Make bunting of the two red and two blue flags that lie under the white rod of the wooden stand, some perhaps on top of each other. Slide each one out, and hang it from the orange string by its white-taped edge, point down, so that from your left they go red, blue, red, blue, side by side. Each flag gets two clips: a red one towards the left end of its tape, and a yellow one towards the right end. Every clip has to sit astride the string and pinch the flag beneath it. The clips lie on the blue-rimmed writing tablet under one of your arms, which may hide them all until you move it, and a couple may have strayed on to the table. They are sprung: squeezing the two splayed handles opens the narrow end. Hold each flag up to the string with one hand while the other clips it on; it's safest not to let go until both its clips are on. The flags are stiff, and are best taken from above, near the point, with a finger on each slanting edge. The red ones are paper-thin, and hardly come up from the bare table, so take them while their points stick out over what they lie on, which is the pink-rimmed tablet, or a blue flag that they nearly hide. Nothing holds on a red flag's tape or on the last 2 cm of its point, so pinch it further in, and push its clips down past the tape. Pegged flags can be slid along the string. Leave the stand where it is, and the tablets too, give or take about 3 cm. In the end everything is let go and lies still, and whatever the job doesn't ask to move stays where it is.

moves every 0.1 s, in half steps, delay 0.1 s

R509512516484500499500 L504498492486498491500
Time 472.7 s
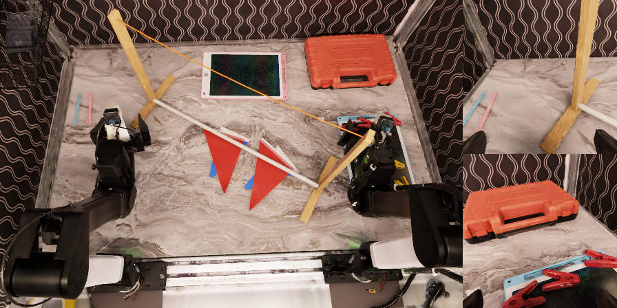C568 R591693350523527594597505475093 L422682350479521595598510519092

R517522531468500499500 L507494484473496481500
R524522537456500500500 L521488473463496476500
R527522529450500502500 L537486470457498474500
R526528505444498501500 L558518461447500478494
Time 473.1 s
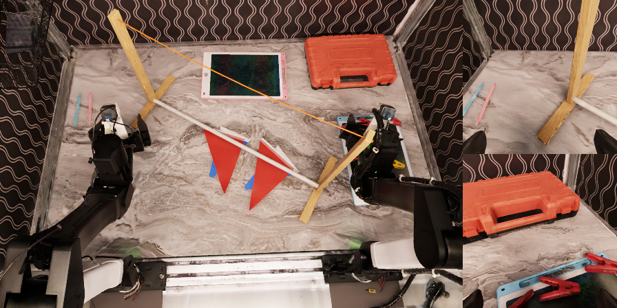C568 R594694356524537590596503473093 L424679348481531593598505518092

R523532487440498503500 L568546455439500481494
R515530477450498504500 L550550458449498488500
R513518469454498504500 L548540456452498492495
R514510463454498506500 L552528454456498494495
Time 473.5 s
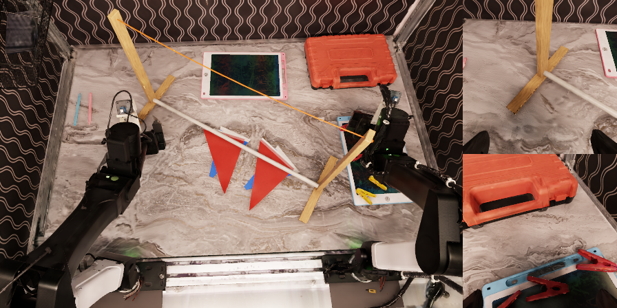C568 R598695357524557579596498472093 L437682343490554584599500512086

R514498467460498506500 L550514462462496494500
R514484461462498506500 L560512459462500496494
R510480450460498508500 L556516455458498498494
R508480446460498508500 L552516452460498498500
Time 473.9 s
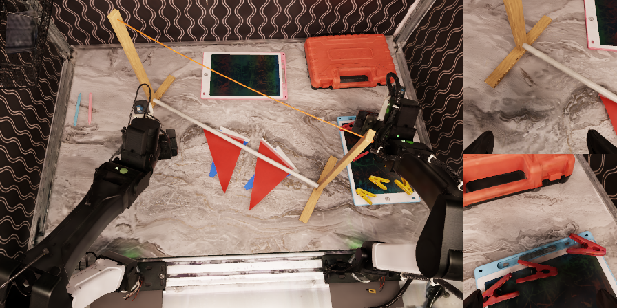C568 R600694354522571567596496472093 L447684338495569572600499508079

R505472438460498508500 L556512451460498498495
R503470426459498510500 L556512447460498500495
R501468424459498510500 L556510449462498500500
R500460416459498512500 L558510447460500498495
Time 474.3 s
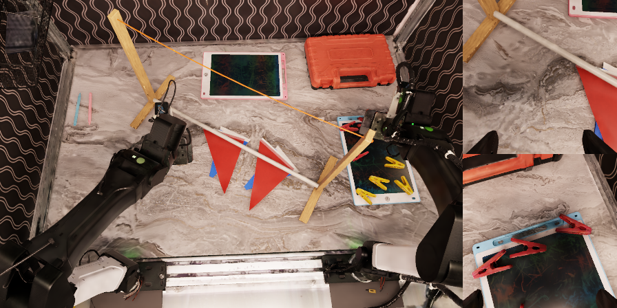C568 R602690348519582554596496472093 L459685332498581559600499504073

R494456408459498514500 L559512445458500498495
R490458403459498514500 L558512447458500498500
R487454399461498516500 L561516445460500498494
R483452395461498516500 L557520445458498500494
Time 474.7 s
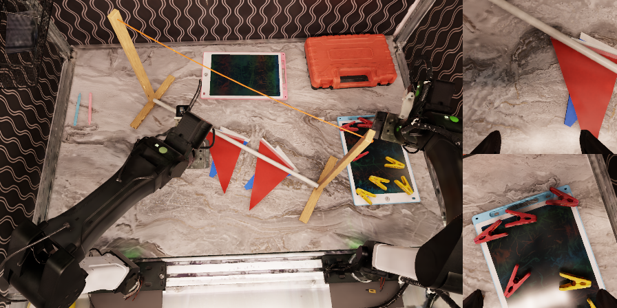C568 R602681337514592538596497472093 L472687325502591541600498500065

R481450393461500516500 L559522443458498500500
R482464415471498513500 L536514458468496501500
R485480439480498509500 L536522456468496503495
R488494457486498507500 L540528456466496504495
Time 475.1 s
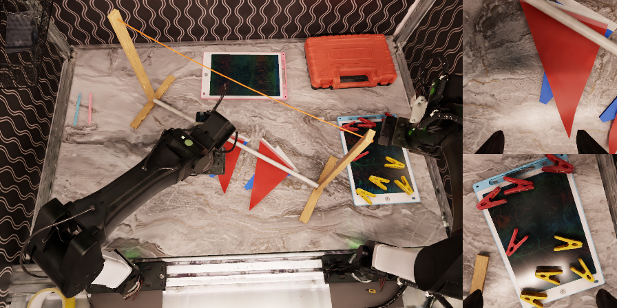C568 R601676328509596527596499472093 L480690320503596528600498499062

R491496472490498504500 L548534458464498504500
R495492482494498502500 L544538462466498504500
R497492486 L527534469470496505500
R498490490 L517528475476496505500
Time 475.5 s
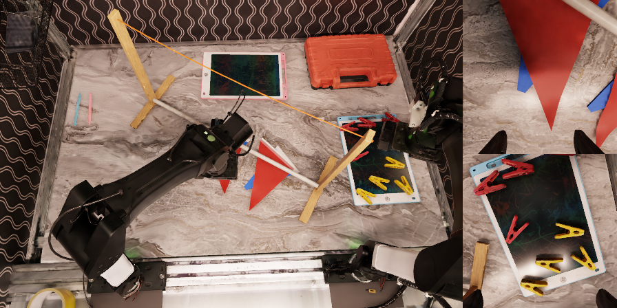C568 R600676325507597522596499472093 L488696316502599513600498498058

R498492494 L515522479480496505500
R500494496 L509512482486498505500
L504508490490498504500
L498508496492496504500
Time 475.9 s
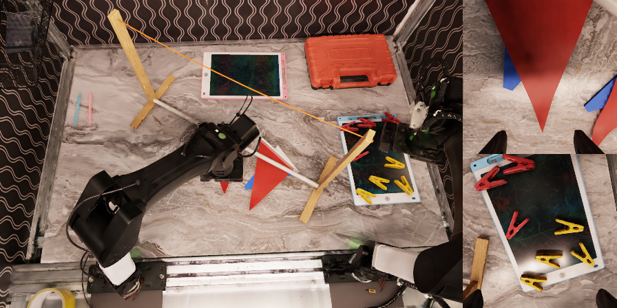C568 R600675323507597522596499473093 L491699314502600506600498498058

L496512500492496504500
L498516502492496506500
L500516504494498504500
L500512506496498504500
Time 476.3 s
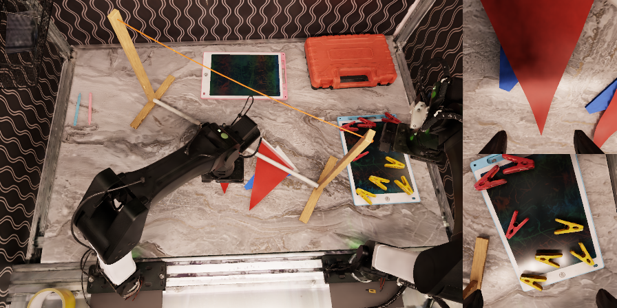C568 R600675323507597522596499473093 L492702314501600504600499498058

L498506506
L496504504
L496502502
L496500502
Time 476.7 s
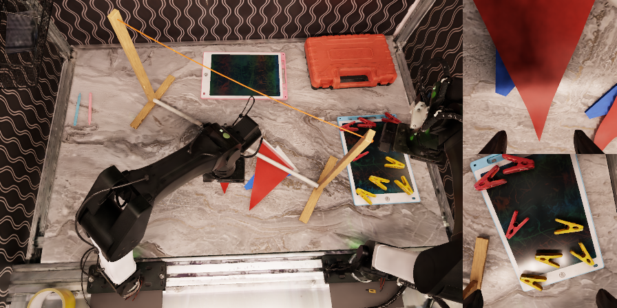C568 R600675323507597522596499473093 L492703314501600504600499498058

L494500502
L494500502496498504500
L492500500496498504500
L492500498
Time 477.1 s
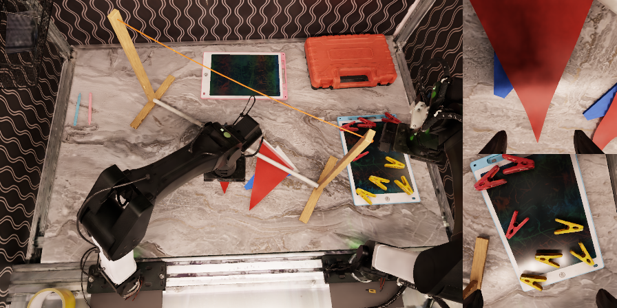C568 R600675323507597522596499473093 L493703315501600504600499498058

L492500496
L494500496
hold
hold
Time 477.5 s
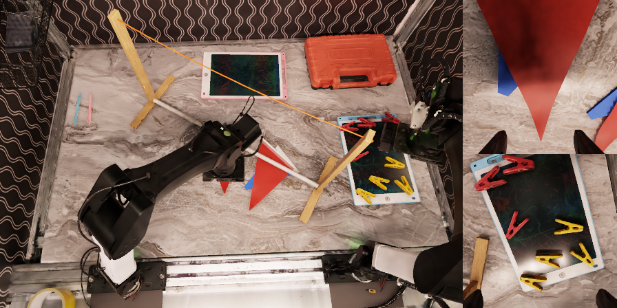C568 R600675323507597522596499473093 L492703314500600502600501499058

hold
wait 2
R500514510490510508491 L502528500
R499526520479522515491 L504558498500496500500
R497540526469532521486 L502568498
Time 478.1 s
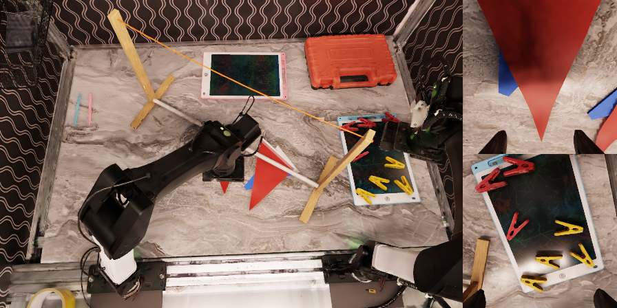C568 R600675326506598521596500471084 L492705315500600502600500499058

R493552520463538524491 L500566496
R487554511461542524487 L506544500
R484550509461544524491 L508530502
R480550509459546524486 L506528500
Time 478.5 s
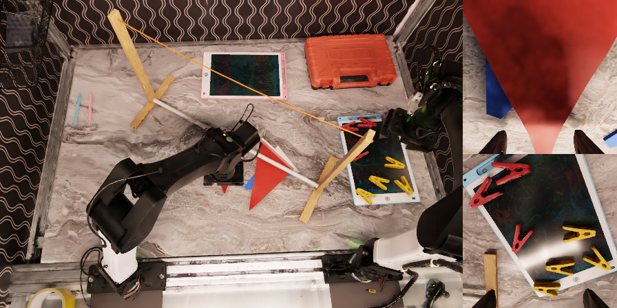C568 R601681332499600507590504457069 L491712314498600501600502500058

R476552507457546524491 L502532496
R472552505457546526486 L500528494
R470552501455544526491 L500520494
R472536491463532520495 L498516494
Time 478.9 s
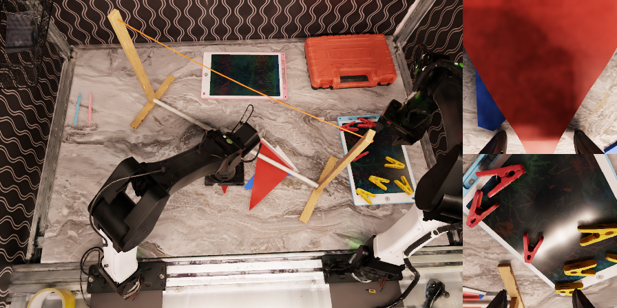C568 R599688338488599493579506439052 L492714315499600502600501501058

R475534485467528517493 L498516494
R477530479471524513493 L498516494
R479532483471520513500 L498516494
R483528483475516511500 L498516492
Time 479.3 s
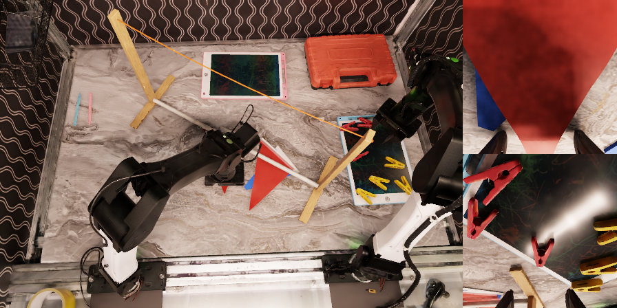C568 R597693340480597486570505429043 L492714315499600502600501501058

R485528479478512507500 L498516492
R487524475482508505500 L498516494
R489526477482506505500 L496516494
R489532477482506505500 L496516494
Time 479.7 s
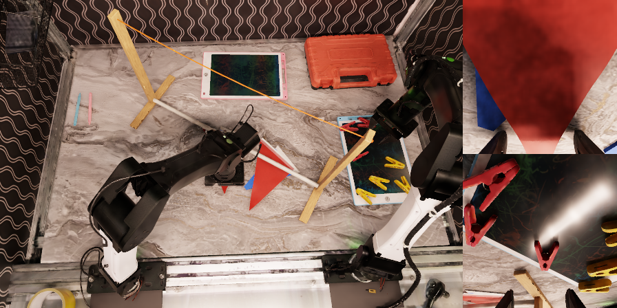C568 R596695341477596484567504426043 L492714315500600502600500501058

R489538477482506505500 L498516494
R489538475482504505500 L498516494
R489532473482504505500 L498516492
R489528473482504505500 L498516494
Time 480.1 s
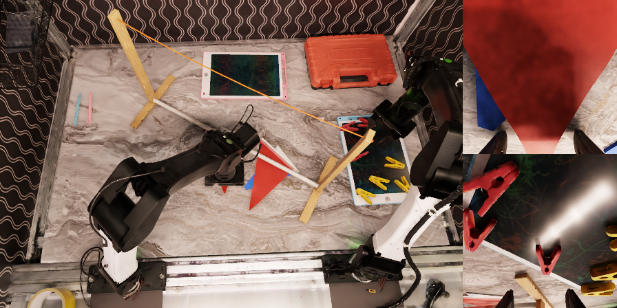C568 R596697342476596484566504425043 L492714315500600502600500501058

R491524474482504505500 L498516494
R491524474482504503500 L498516494
R491522474482504503500 L498516494
R491522474484502503500 L498516494
R491518474484502503500 L498516494
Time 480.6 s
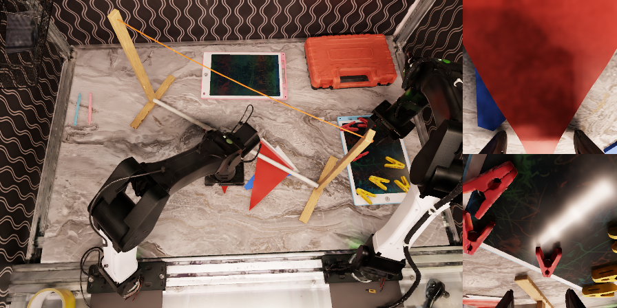C568 R596699341475595482565503424043 L492714315500600502600500501058

R493510478488500503500 L498516492
R495502488492500502500 L498516494
R496498492 L498516494
R496498494 L498516494
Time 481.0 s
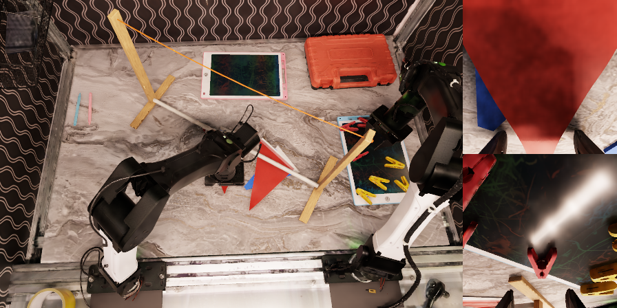C568 R595700339474594478565500424043 L492714315500600502600500501058

L498516494
L498516494
L498516494
L498516494
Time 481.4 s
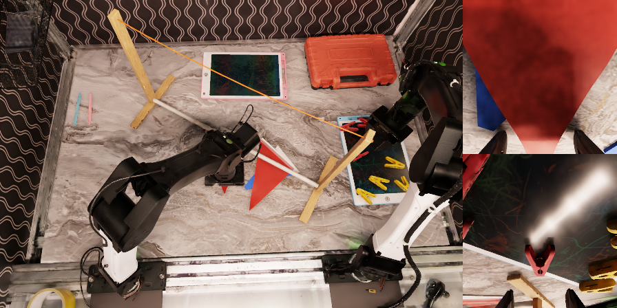C568 R595700338474594477565499424043 L492714315500600502600500501058

R498522498 L498516494
R498538498 L498516494
R498548500 L498516494
R500540510506498498500 L498516494
R501536516510498498500 L498516494
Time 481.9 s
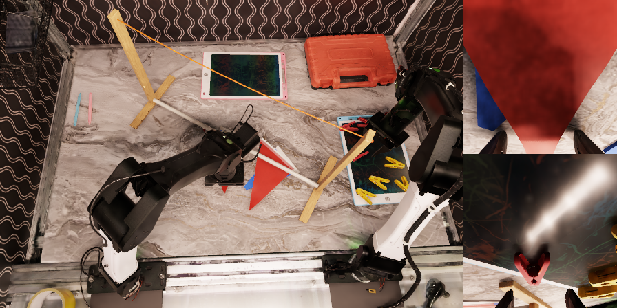C568 R594705335473593474565497424043 L492714315500600502600500501058

R501530516510498498500 L498516492
R501526516508498498500 L498516494
R501524516508498498500 L498516494
R501524516508498498500 L496516494
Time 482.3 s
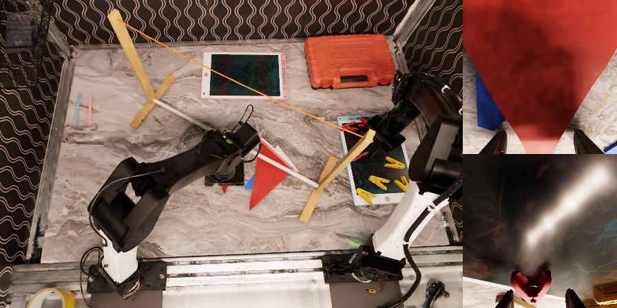C568 R594709336473593475565498424043 L492714315500600502600500501058

R499520512506498498500 L498516494
R499520512506498498500 L498516492
R501520514506498498500 L498516494
R501518512 L498516494
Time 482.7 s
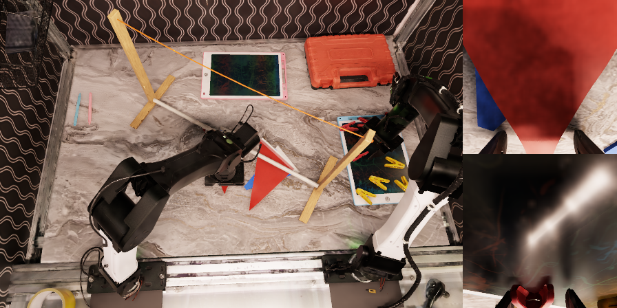C568 R594711336473593475565498424043 L492714315500600502600500501058

R501514512 L498516494
R502510510 L498516494
R502510510 L498516494
R502510510 L498516494
R502510510 L498516494
R502508510 L498516494
R502508510 L498516494
R502508510 L498516494
R502508510 L498516494
R502508510 L498516494
R502508510 L498516494
R502510510 L498516494
R502508510 L498516494
R502502510 L498508494
R502496510 L498500494
R502496510 L498502494498500500460
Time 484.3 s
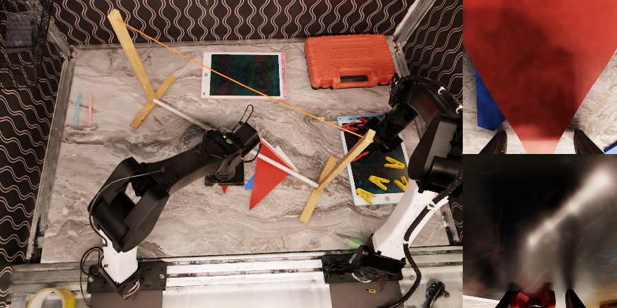C568 R594712336473593475565498424043 L492714315500600502600500501058

R502496510 L498502494498500500460
R502496510 L496502494500500502478
R502496510 L496502492498500502483
R502496510 L496502494498500502483
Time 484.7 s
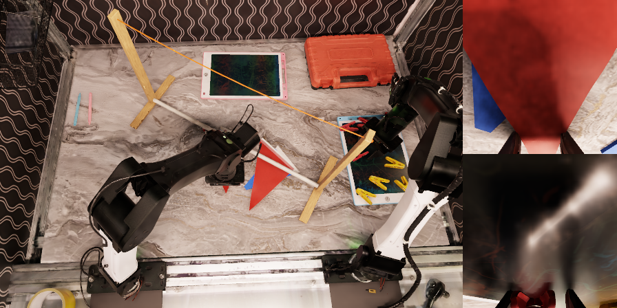C568 R594712336473593475565498424043 L492714315501600502600499501035

R502496510 L494502492498502502483
R502496510504498498464 L494502494
R502496510504498498464 L496502494
R502496506502500498484 L496500494
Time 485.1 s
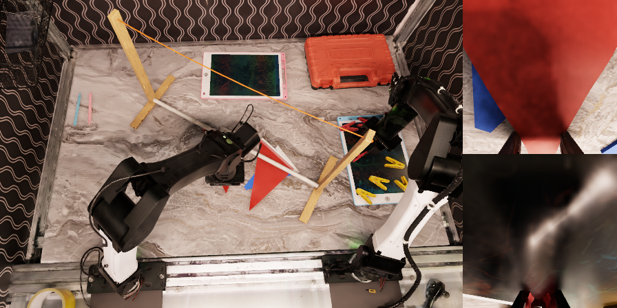C568 R594712337473593477565500424019 L492714315501600502600499501035

R504496504502500498493 L496502494
R504496504502500498493 L494502494
R504496504502500498493 L496502494
R504496504 L494502494
R504496504 L496500494
R504496504 L494494494
R504496504 L494486494
R498466506506496500490 L494484494
R492438510508492500490 L494484492
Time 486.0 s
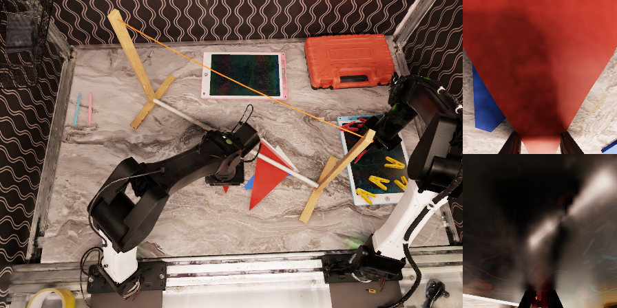C568 R594712337473594477565500424015 L492714315500600502600500501035

R486418507510492502490 L496482494498500502490
R468404507516482505490 L491482482
R456398502522474509490 L483480469
R456416498518476509490 L483480467
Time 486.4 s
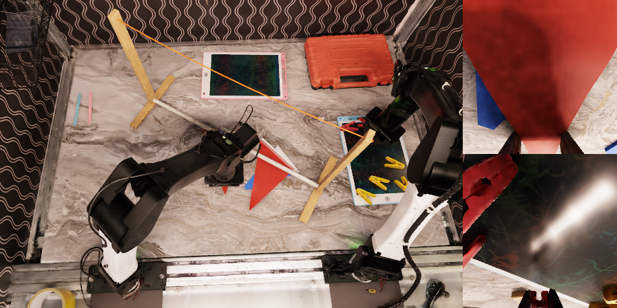C568 R593704341476596483569505427015 L491714314500600501600500501035

R452420502522474511490 L484478459498500500490
R448420504524472511490 L486476455
R452430504522474511490 L488474459498498498490
R448420508526472511490 L491470470510498492490
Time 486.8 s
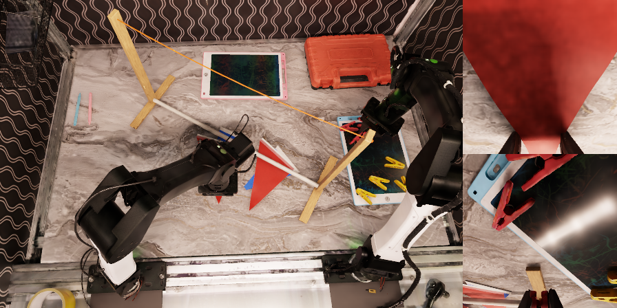C568 R587694344477597491577513438015 L487714306497600499600503500035

R444416509530470511490 L493466482521498487490
R450426506526474511490 L498464490525500485490
R446422506528472511490 L506456508537500480490
R444418507530472511490 L513454525549502476490
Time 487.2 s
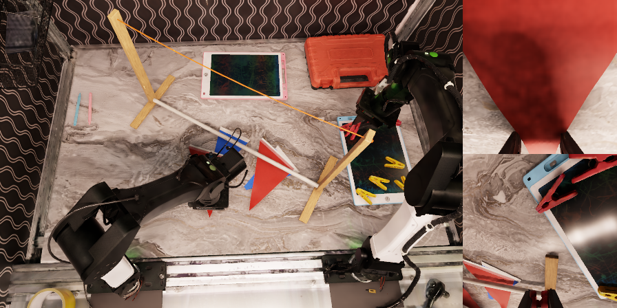C568 R580684346476597501585521451015 L481713298498600500600502498034

R450428506526474511490 L513456527547500476490
R444422505530472511490 L516452535549500474490
R442418505532470511490 L520450545553500472490
R448428504530474511490 L520452543549500474490
